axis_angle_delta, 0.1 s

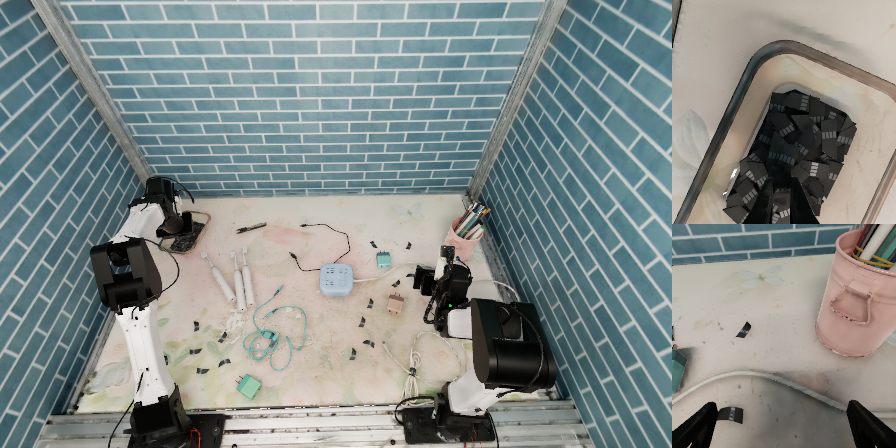R 377 -348 62, 88 -10 -47, -12 -99 -1, 92. L 552 426 45, 40 10 -91, 21 -98 -2, 13. Camera -133 -47 881, 65 -2 -76, -3 -100 0

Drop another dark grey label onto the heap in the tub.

right position: 0.0 0.0 0.0
left position: 1.4 -0.1 1.4; rotation: 0.08 -0.99 -0.10 4.6; gripper: 0.0
